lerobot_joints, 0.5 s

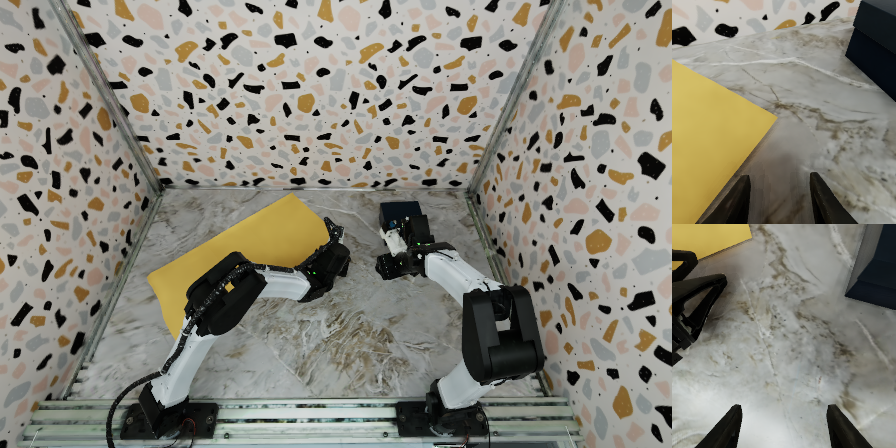R joints 8 90 55 -26 -13 -9, 365 -213 84, 45 28 -85, 38 -92 -10, 58. L joints -48 132 80 19 -31 -15, 448 -70 36, 86 -20 -47, -25 -97 -5, 43. Camera -145 -44 875, 64 -3 -77, -1 -100 2
{"right_j1.pos": 8.1, "right_j2.pos": 90.0, "right_j3.pos": 55.5, "right_j4.pos": -25.6, "right_j5.pos": -12.7, "right_j6.pos": -9.2, "right_grip.pos": 62, "left_j1.pos": -48.2, "left_j2.pos": 132.5, "left_j3.pos": 80.2, "left_j4.pos": 18.9, "left_j5.pos": -30.8, "left_j6.pos": -15.0, "left_grip.pos": 46}

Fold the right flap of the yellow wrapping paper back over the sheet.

{"right_j1.pos": 12.7, "right_j2.pos": 104.2, "right_j3.pos": 70.0, "right_j4.pos": -19.9, "right_j5.pos": -13.8, "right_j6.pos": -9.0, "right_grip.pos": 63, "left_j1.pos": -51.1, "left_j2.pos": 123.8, "left_j3.pos": 74.7, "left_j4.pos": 10.2, "left_j5.pos": -41.0, "left_j6.pos": -27.6, "left_grip.pos": 29}
